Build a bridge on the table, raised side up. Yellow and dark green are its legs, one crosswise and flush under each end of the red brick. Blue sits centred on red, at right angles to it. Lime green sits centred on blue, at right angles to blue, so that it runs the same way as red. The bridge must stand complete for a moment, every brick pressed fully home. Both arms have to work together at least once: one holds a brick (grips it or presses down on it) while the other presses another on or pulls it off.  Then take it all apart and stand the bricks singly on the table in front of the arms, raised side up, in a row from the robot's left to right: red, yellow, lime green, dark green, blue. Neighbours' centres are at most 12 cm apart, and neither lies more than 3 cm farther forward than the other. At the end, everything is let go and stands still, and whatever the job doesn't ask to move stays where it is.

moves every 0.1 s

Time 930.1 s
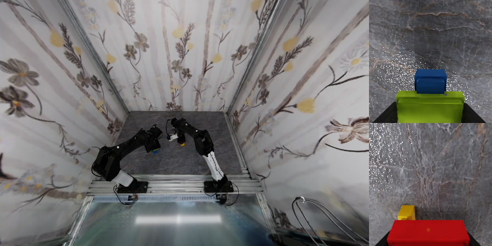C551 R495717371501600499481502598063 L440708347492599515590501545062

R509505501
R508503501
R504497504
R503496503
R503496503
R503496503
R503496503
R503496503
R503496503
R503496503
R503496503
R504497503503500500490
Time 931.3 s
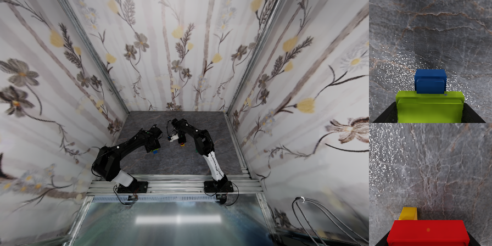C551 R496719371501600497481503598063 L440708347492599515590501545062

R504497503504500500490
R504497503504500500490
R504497503503500500490
R504497503
R504497503
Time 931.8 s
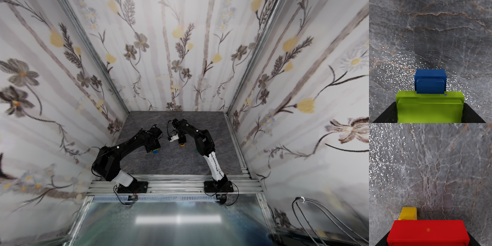C551 R496719371500600498481502598063 L440708347492599515590501545062

R504497503
R504497503
R504497503
R504497503
R504497503
R504497503
R505497503
R505497503
R505497503
R505497503
R505497503
R505497503
R505497503
R505497503
R505497503
R505497503
R505497503
R505497503
R505497503
R505497503
R505497503
R505497503
R505497503
R505497503
R505497503
R505497503
R505497503
R505497503
R505497503
R505497503
R505497503
R505497503
R505497503
R505497503
R505497503
R505497503
R505497503
R505497503
R505497503
R505497503
R505497503
R505497503
R505497503
R505497503
R505497503
R505497503
R505497503
R505497503
R505497503
R505497503
R505497503
R505497503
R505497503
R505497503
R505497503
R505497503
R505497503
R505497503
R505497503
R505497503
R505497503
R505497503
R505497503
R505497503
R505497503
R505497503
R505497503
R505497503
R505497503
R505497503
R505497503
R505497503
R505497503
R505497503
R505497503
R505497503
R505497503
R505497503
R505497503
R505497503
R505497503
R505497503
R505497503
R505497503
R505497503
R505497503
R505497503
R505497503
R505497503
R505497503
R505497503
R505497503
R505497503
R505497503
R505497503
R505497503
R505497503
R505497503
R505497503
R505497503
R505497503
R505497503
R505497503
R505497503
R505497503
R505497503
R505497503
R505497503
R505497503
R505497503
R505497503
R505497503
R505497503
R505497503
R505497503
R505497503
R505497503
R505497503
R505497503
R505497503
R505492502
R506486501501500498490
R505482502
R504478503502500499490
R502480505503500500490
R503485504
